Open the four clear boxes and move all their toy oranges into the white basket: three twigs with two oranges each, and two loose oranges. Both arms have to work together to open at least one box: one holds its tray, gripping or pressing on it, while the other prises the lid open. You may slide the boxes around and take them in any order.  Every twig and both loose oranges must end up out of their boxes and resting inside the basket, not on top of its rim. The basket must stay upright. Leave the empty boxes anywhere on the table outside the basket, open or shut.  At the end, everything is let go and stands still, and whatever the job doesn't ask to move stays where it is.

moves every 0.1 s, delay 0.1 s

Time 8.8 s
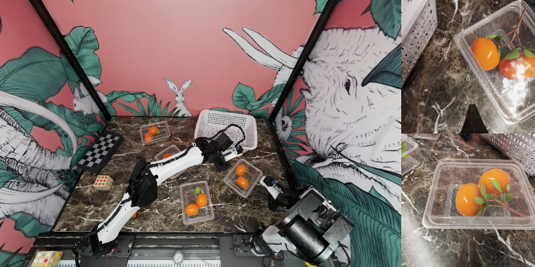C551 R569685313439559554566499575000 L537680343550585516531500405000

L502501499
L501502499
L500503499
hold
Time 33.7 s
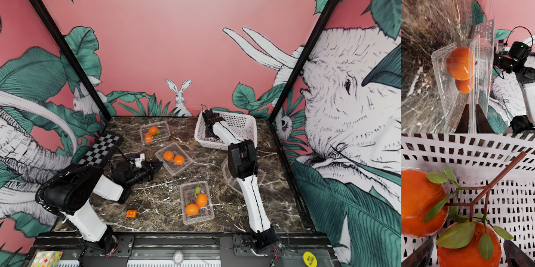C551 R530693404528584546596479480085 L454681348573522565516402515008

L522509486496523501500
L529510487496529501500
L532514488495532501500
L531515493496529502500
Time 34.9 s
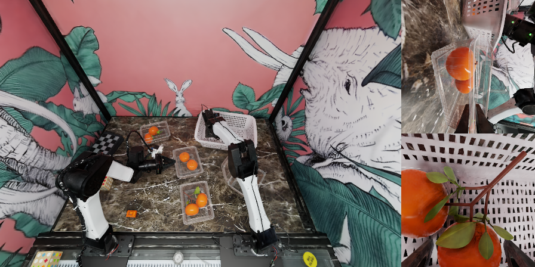C551 R530693404528584546596479480085 L470684351593522528520402508008

L502509496501502501518
L502508496501502501512
L501509496
L501509496
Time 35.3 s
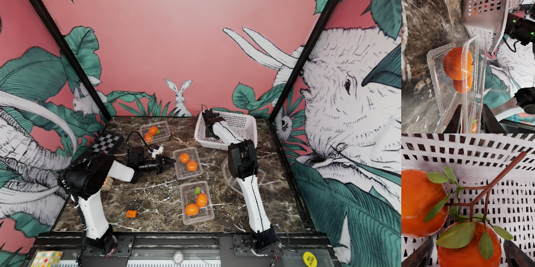C551 R530693404528584546596479480085 L470684351594521528520402507026

L501510496
L501509496
L501507497
L501504498
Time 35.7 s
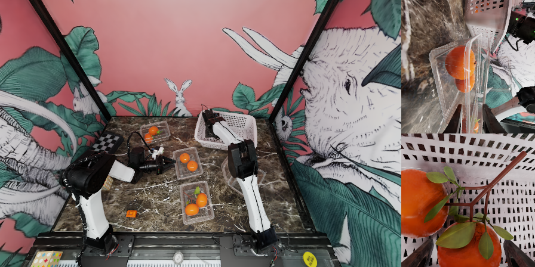C551 R530693404528584546596479480085 L470686350594522527521402506026

L501503498
L500502499
hold
hold
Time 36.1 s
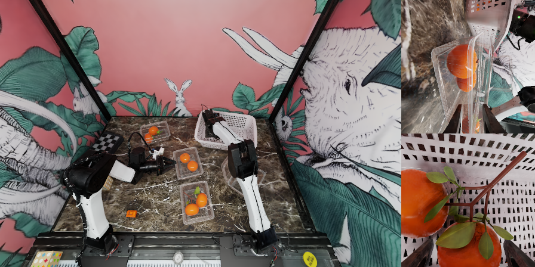C551 R530694404528584546596479480085 L471686350594522526521402506026

hold
R498494499 L496501499
R497488498 L492501498
R493471492500500502500 L482502494501501501500
R488452488500499504500 L474502489503502502500
R479429487502494512500 L473504489514503509500
R472414487505489520500 L480501490525506514500
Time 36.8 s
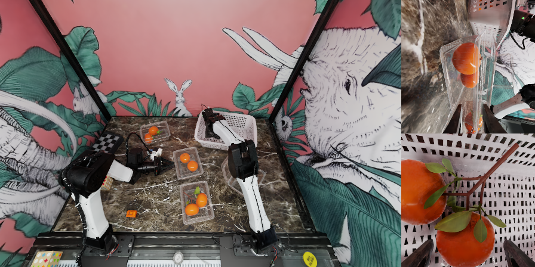C551 R529689401527586543596479482085 L466688348594523526523403504026

R472412472502480519460 L489496491536511519474
R473417458499473515460 L492497493541513522474
R469441440494463507460 L492498495543514525490
R464464429490457501460 L493498498544516526500
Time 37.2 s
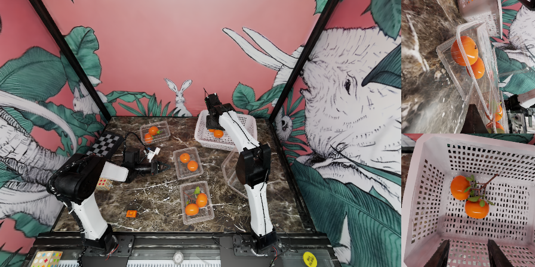C551 R522660393503586550600497498042 L464688345592530524536411471000

R455495423486449497464 L495498500545518528500
R449512423485445496485 L496499499544521529500
R452535432483445502500 L497502497543524529500
R455547442482447508500 L497502497542526530500
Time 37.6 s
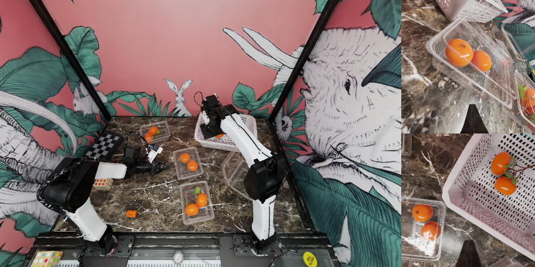C551 R510656370484592535590499544000 L463688345588542522545444431000

R476557463481463512500 L497500498539526528500
R492560480481477513500 L499496499536526526500
R502549495486489509500 L500490503527518518500
R506540501489496505500 L501487505518511511500
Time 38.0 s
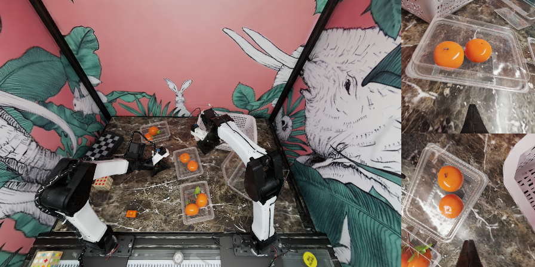C551 R505671356469595508570517570000 L464689344581555519532484407000

R500522500494497504500 L499489503510505506500
R496511500497497504500 L498491502506502504500
R494508500498498503500 L498491501503501503500
R495509499498498502500 L499491501502500502500
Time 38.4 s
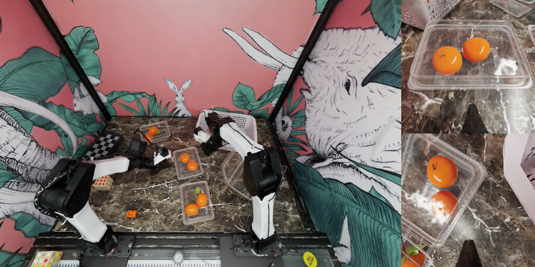C551 R508677357467594503569522569000 L464688345579558518525496403000

R496509499497498502500 L499490502
R497509498497498502500 L499491502
R497508499497499501500 L499491502
R497507499 L499494501
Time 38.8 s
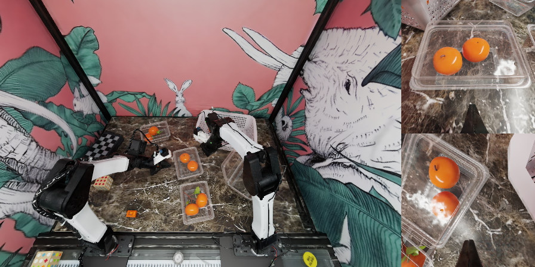C551 R507678356466594501567523570000 L464687345579559519525497403000

R498504500 L499498500
hold
R500498501
R500498501
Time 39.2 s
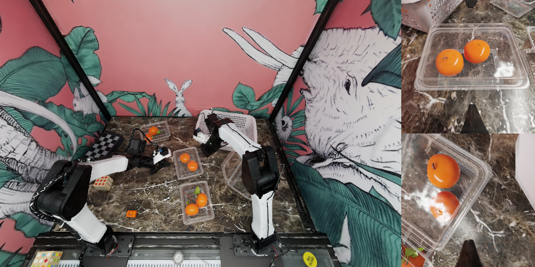C551 R507680356466594499567525570000 L464686345578559519525498403000

R500498501
R500498501
R500498501
R500498501
R500498501
R500498501
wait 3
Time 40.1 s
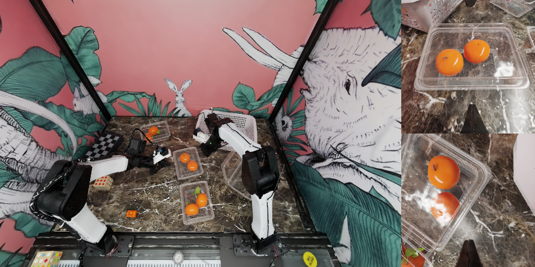C551 R506679357466594500567525570000 L464686345578559519525498403000

hold
R500502499 L501501500
R500504499 L502502500
R499513499 L506505501
R498523499 L511508502
R497531499 L513511502
R496535498 L512515502499499500500
R495529500 L507513503
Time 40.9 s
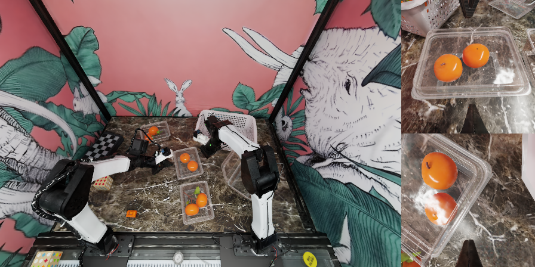C551 R506684356466594500567525570000 L467686346579558519524500403000

R495521500 L504511502
R496512500 L502510500497499500500
R498509499 L501510499497499500500
R499508497 L500510498496499501500
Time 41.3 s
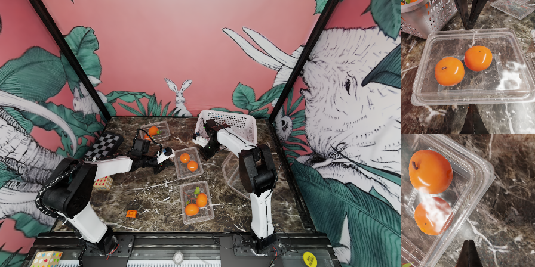C551 R505688357465594501567524570000 L469687347579558521524502403000

R499508496 L500509498496499500500
R499508496 L500509498496499500500
R499508496 L500508498497499500500
R500507496 L500505498
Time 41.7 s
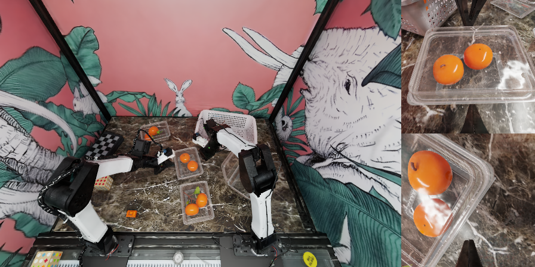C551 R505689357465594501567524570000 L468688347579558520525500403000

R500504498 L501502498
R501503499 L500502498
L500502497
L499502498
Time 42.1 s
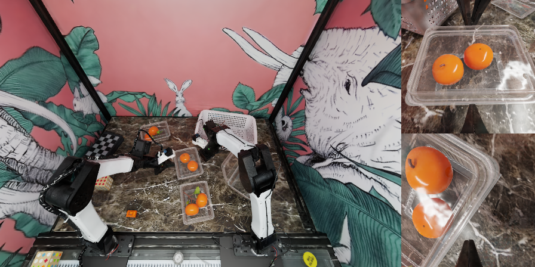C551 R505690356465594500567525570000 L469689347579558520525499403000

L499501499
L500501500
hold
hold
L500502500
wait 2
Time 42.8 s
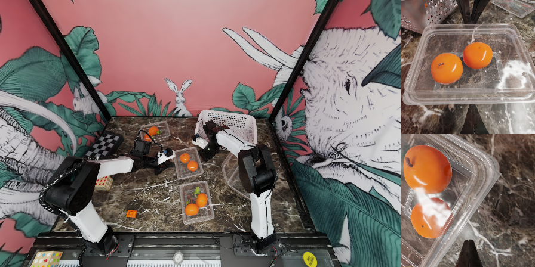C551 R505690356466594500567525570000 L469689347579558520525499403000

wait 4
R499500500
R498500500
R494501499
R490502498
R487502498
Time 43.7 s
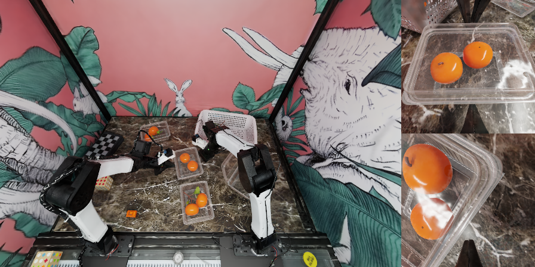C551 R504691356466594499567525570000 L469689347579558520525499403000

R487501499
R492500501
R494499502
R493499501
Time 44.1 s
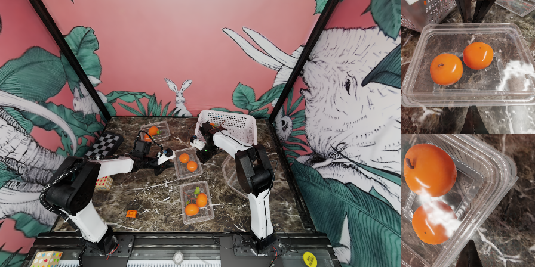C551 R502692355467594499568524569000 L469690346579559520525499403000

R493498501 L501498500
R493498501 L501496500
R492498501 L502495500
R492498501 L502493500
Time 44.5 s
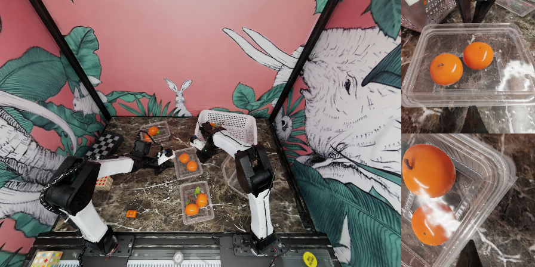C551 R502692355468595500568524569000 L469690346579559520525499403000

R491498501 L503491501
R491498500 L503490501
R491498500 L504488501
R490497500 L504484501
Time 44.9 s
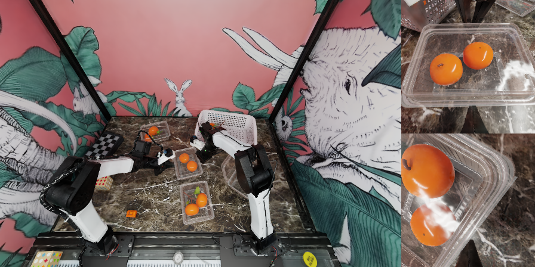C551 R502692355468595500569523569000 L469690346579559520525498403000

R490497500501499503500 L505480501
R490497499501499503500 L505479502
R490497499501499503500 L506478503
R491497499 L507478505503501498500
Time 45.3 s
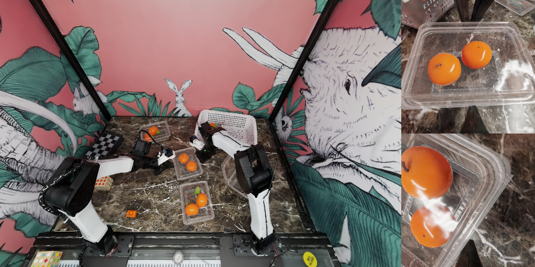C551 R501692355468595501569523569000 L468690345577561518526496404000

R492497498 L507478505504501498500
R492498498 L507478506505501498500
R493498498 L507478506505501497500
R494498497 L507478507505501497500
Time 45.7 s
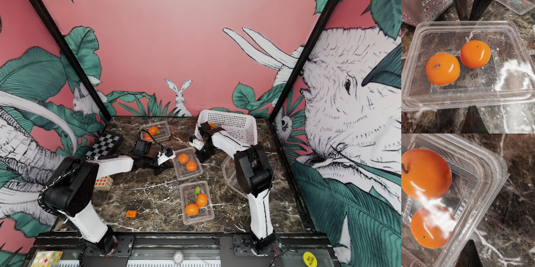C551 R501692355468595502569522569000 L468690345577562518526495404000

R494498497 L508478507505501497500
R495498497 L507479507506501497500
R497498497 L505485505504501498500
R506499502 L499497501
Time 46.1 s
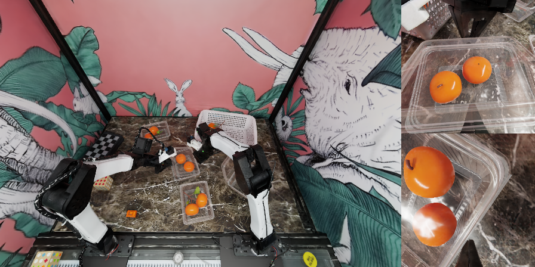C551 R497692354464593500566525571000 L471684347578559519525499403000

R512500506500502497500 L496504499
R512500506501502497500 L496505499
R511500505501502497500 L497504498
R508500504501501497500 L498505498
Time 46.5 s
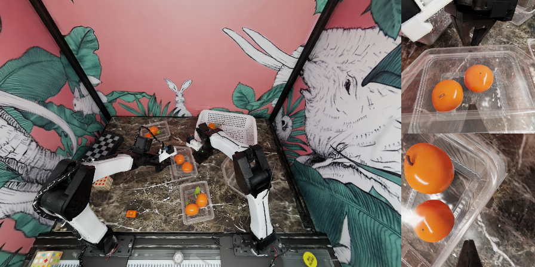C551 R497692354464593499566526570000 L471683347579558520524500403000

R505500502 L498505498
R502499501 L498504499
L498504499
R500498501 L498504499
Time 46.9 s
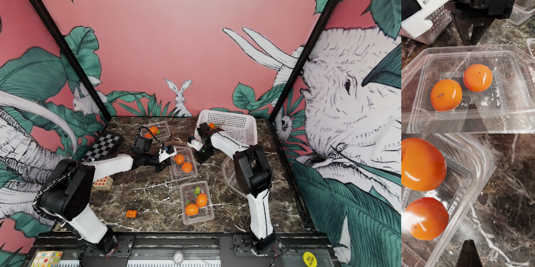C551 R499692354466594500568525569000 L471683347579559519524499403000

R499498502 L498503500
R498498502 L499503500
R498498502 L499503500
L500503499
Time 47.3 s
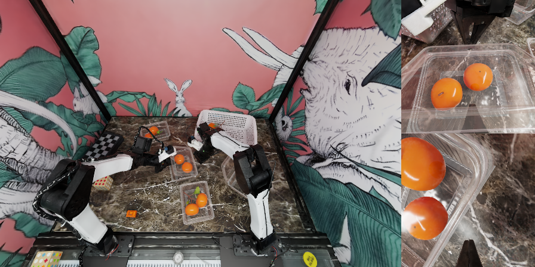C551 R499692354466594500567524570000 L471683347579559519525499403000

L500503499
L500502499
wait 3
R497500499499500504500
R495500499498500507500
R488500497495499516500
R483500496493498523500 L500500500
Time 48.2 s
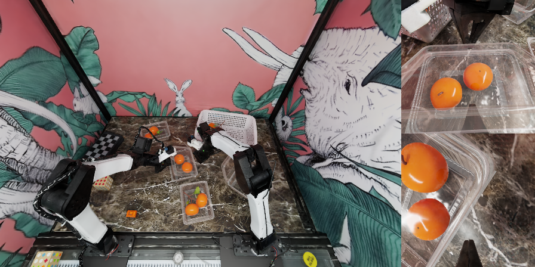C551 R498691355463593500567526570000 L471684347578559519525499403000

R484502494493498521500 L501494500
R484503493494498516500 L502488500500500499500
R486504493496498510500 L505477501
R489505493497499507500 L509464504502500497500
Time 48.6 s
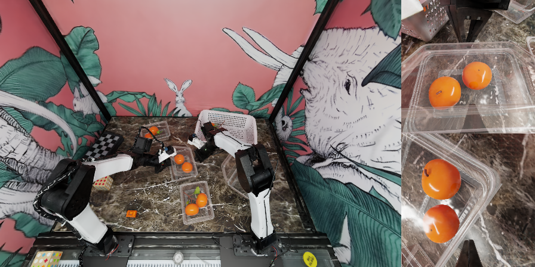C551 R495690355448586496561540569000 L470684346578560518525497403000

R495504493497499504500 L516453507504500496500
R499504493496499503500 L521447509505499496500
R513492493500495497500 L527451508504500496500
R527481492504492492500 L528457508503499497500
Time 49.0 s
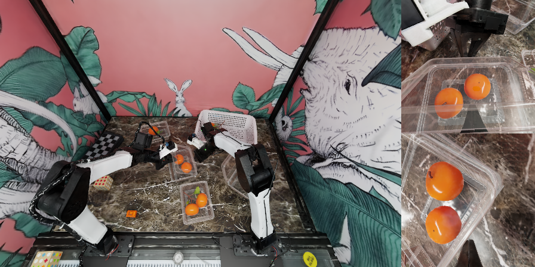C551 R494690354446584495559542569000 L474676348580558519525497403000

R536459495511488486500 L529465509503498497500
R543436501519487483500 L529471511503497498500
R541417512524493485540 L531477512503497498500
R541413517524499488540 L533482515503497498500
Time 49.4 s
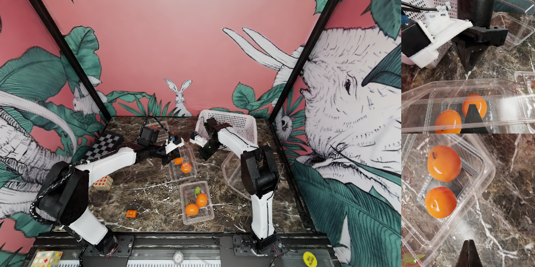C551 R502679355456590500556527578007 L483667349582555518523497403000

R536425538518516500540 L534488517503496498500
R530438557513530511531 L534489518503496498500
R519473569500539520523 L535490519504496497500
R507502574490542526508 L535491520505496497500
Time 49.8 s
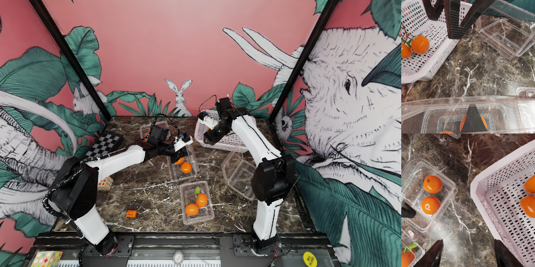C551 R513654369458587527567510573066 L493667351582554517524495403000

R494537561480536526500 L532493518506496497500
R489555544475530523500 L529495517506496497500
R490542525481520516500 L521492515506496497500
R493521517490512511500 L516489514506497497500
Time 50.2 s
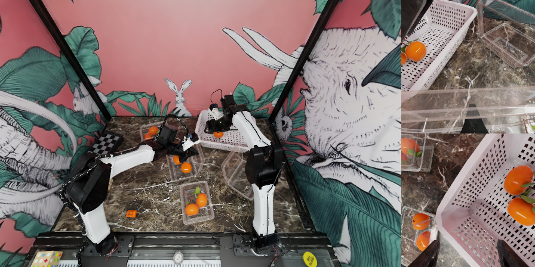C551 R514666387452583527584534542069 L501669353583553518524494403000

R496500511498507507500 L510486513506497497500
R497492509501504505500 L508485511506498498500
R498494507501503504500 L508486510506498498500
R498496506501502504500 L507487509506498498500
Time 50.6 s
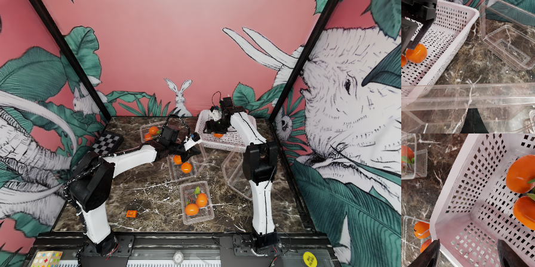C551 R513669389450583526585541534069 L503670355583552519525495403000

R498499505501502503500 L507488509505498499500
R499499505501501503500 L507488508505498499500
R499500504 L506489507504498499500
R500501502 L503493504503499499500
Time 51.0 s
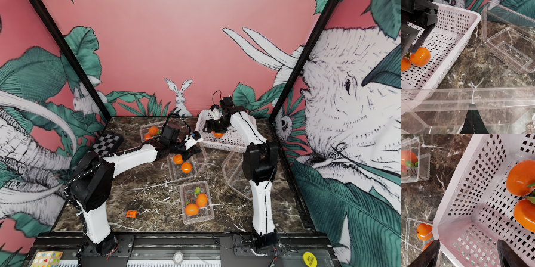C551 R513668390449581527584542533069 L504668356583551521526497403000

R499502501 L501497502
R499503500
R499503499
R500504498
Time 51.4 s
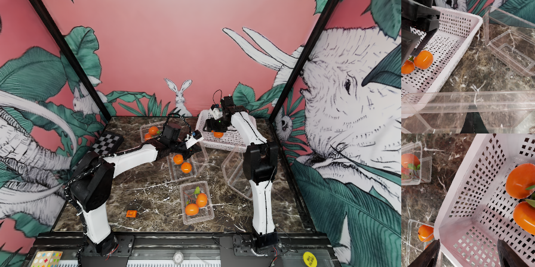C551 R512668391448580528584543533069 L505667357583551523527499404000

R500504498
R500504498
R500502499
hold
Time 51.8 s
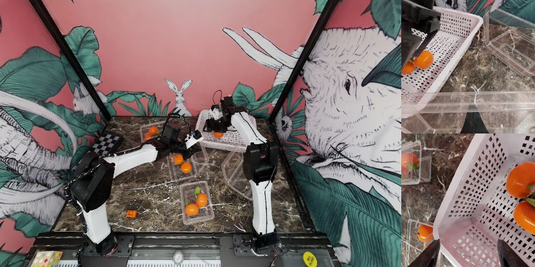C551 R512668391448581528584543533069 L505667357583550523527499404000

hold
hold
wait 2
R499495503500504501500 L497498499
R497490507500507503500 L494496498
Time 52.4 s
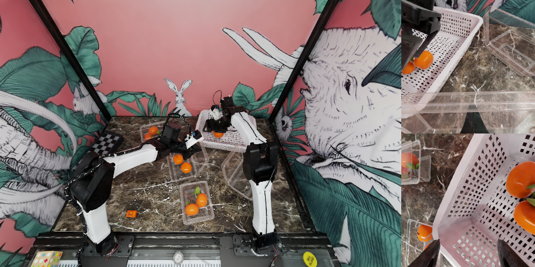C551 R512669391448581528584543533069 L505667357583550523527499404000

R487472519507511504500 L484491492500501501500
R478454530515514504500 L474485485500502502500
R456439533523512504500 L461487465500506508500
R439432529528510504500 L451493449500510514500
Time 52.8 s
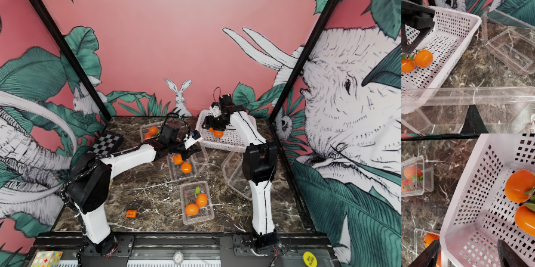C551 R509663395448578536586545526069 L502665355583551522527499404000

R427440515523510504500 L439502435499512520500
R425447505518511505500 L429511426498513524500
R436480487506510500500 L416517430495510527500
R447517472495508494500 L407520436494507529500
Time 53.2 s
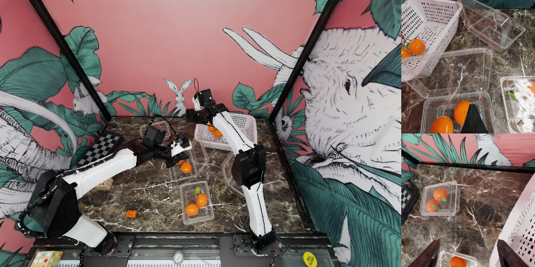C551 R483649395447568551585542532069 L486660339576562517517505402000

R471549458487505484500 L401523448489501531500
R489563450484503477500 L397527453483496534500
R508563442484500471500 L398523468476487534500
R517557438486497469500 L399514480472481534500
